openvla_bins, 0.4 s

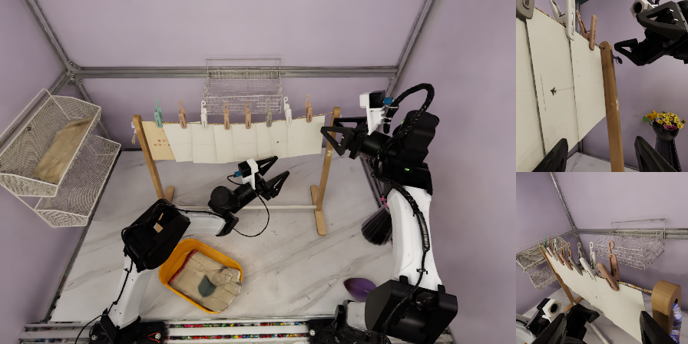R 185 -112 654, -77 -46 44, 62 -40 67, 66. L 62 -14 776, 78 -61 -10, 47 69 -55, 60. Camera 888, 1 -63 -77

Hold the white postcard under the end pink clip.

130 116 124 139 127 125 184 128 129 128 126 128 128 163
